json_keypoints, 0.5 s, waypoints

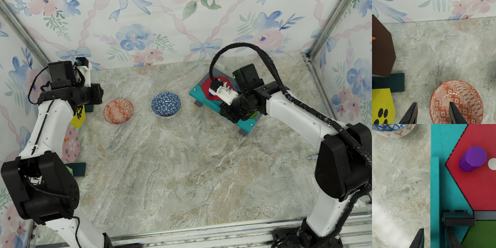R 430 -110 112, 34 35 -87, 72 -69 0, 25. L 525 336 163, 64 -11 -76, -11 -99 6, 36. Camera 3 52 853, 47 -2 -88, -9 -100 -2
{"right": {"points": [389.6, -152.5, 216.3, 414.1, -94.8, 111.5, 446.4, -125.8, 111.6]}, "left": {"points": [447.6, 349.3, 253.9, 521.7, 307.9, 164.6, 527.7, 363.8, 161.4]}}

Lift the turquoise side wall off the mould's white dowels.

{"right": {"points": [389.7, -152.4, 216.5, 414.5, -94.9, 111.8, 446.4, -125.5, 111.9]}, "left": {"points": [457.0, 455.9, 264.7, 548.0, 418.9, 190.2, 549.1, 475.1, 185.1]}}
